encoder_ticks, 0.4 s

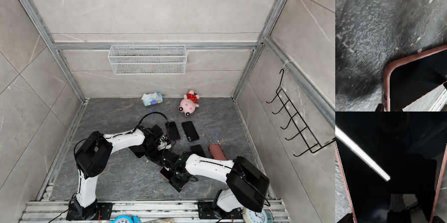R joints 54 84 43 -50 0 6, 127 -132 24, -1 -1 -100, 74 -68 0, 72. L joints -44 117 80 -50 33 -4, 217 -25 33, -35 -41 -84, -54 -65 54, 12. Camera -117 -57 888, 64 -1 -77, -1 -100 0
2665,3009,2543,1476,2048,2117,72,1550,3380,2958,1478,2418,2000,12

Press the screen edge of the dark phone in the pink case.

2664,3034,2516,1493,2051,2116,72,1547,3387,2959,1482,2418,2000,11
